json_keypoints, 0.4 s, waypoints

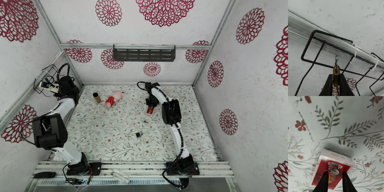R 449 -132 38, -1 0 -100, 10 -99 0, 23. L 403 542 325, 22 98 -2, 84 -17 51, 11. Camera -135 -57 878, 65 -1 -76, 0 -100 1
{"right": {"points": [450.3, -131.6, 157.8, 447.3, -110.7, 37.7, 451.6, -153.2, 37.8]}, "left": {"points": [377.2, 424.7, 327.7, 416.1, 539.2, 333.1, 390.2, 544.5, 317.3]}}

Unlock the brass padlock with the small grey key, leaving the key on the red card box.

{"right": {"points": [448.1, -132.8, 171.2, 447.7, -111.9, 51.4, 451.8, -151.2, 51.1]}, "left": {"points": [371.5, 407.0, 314.0, 406.8, 522.1, 315.1, 389.6, 525.7, 305.5]}}
